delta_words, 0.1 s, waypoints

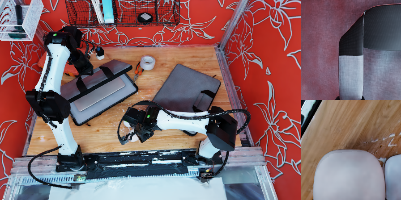R -49 844 275, -27 96 8, -56 -22 80, 57. L -288 706 536, 17 97 14, 59 1 -81, 18. Camera 916, 1 88 48, 100 -1 0

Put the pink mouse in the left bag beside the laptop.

R left 84 up 15 away 50 tipaway 11 tipleft 7 close 5 L right 0 tipaway 0 close 18
